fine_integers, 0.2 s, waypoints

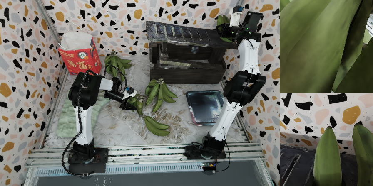R 590 -432 351, 92 20 -35, 16 -98 -15, 35. L 275 51 51, -31 -89 -33, -95 28 15, 60. Camera -179 46 851, 56 -2 -83, -3 -100 0
59042,-43221,35095,-24120,-718,-16531,3499,27510,5062,5077,12692,-15188,7179,6049

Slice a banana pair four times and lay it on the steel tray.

58970,-43195,35207,-23994,-900,-16529,2798,27522,5084,5054,12696,-15125,7183,5480
